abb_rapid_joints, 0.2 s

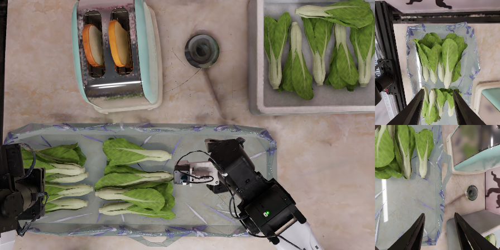R joints 38 100 83 -42 -7 -53, 333 -17 161, 32 41 -85, 94 -2 34, 56. L joints 8 88 80 -82 -11 -82, 255 374 174, -1 20 -98, 100 1 -1, 56. Camera 366 10 953, 4 3 -100, 0 -100 -3
T_ROB_R: MoveAbsJ [37.9,99.6,82.7,-42.4,-7.4,-53.5], vmax, fine, tool0;
T_ROB_R: g_MoveTo 56.0;
T_ROB_L: MoveAbsJ [7.9,87.6,80.2,-82.0,-10.8,-81.8], vmax, fine, tool0;
T_ROB_L: g_MoveTo 55.7;

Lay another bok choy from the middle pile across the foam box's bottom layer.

T_ROB_R: MoveAbsJ [49.6,102.4,87.1,-47.0,-4.3,-37.1], vmax, fine, tool0;
T_ROB_R: g_MoveTo 55.0;
T_ROB_L: g_MoveTo 55.3;
